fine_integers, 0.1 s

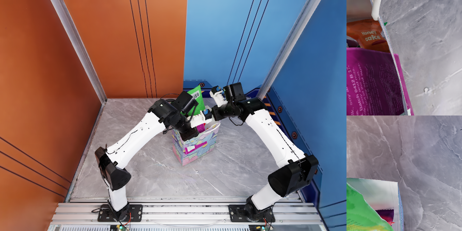R 394 -144 268, 56 30 -77, 44 -90 -3, 2. L 255 -37 280, 12 -54 -83, -96 -28 4, 3. Camera -138 51 879, 64 1 -77, 0 -100 -1
39401,-14403,26817,-27281,-6248,-9752,238,25520,-3739,28018,21659,-16021,6145,268

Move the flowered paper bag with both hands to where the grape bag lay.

42208,-13111,29157,-26855,-6017,-11150,0,28098,-2078,29876,21236,-16258,7487,0
